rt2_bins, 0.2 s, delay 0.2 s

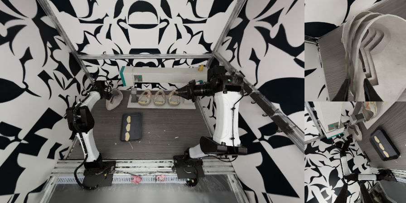R 286 -216 424, 43 74 -52, -52 -27 -81, 17. L 570 335 123, 60 9 -79, -35 -86 -36, 22. Camera -71 -41 802, 62 -5 -78, -7 -100 1

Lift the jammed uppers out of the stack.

0 128 128 128 128 128 128 208 128 127 127 128 129 128 210
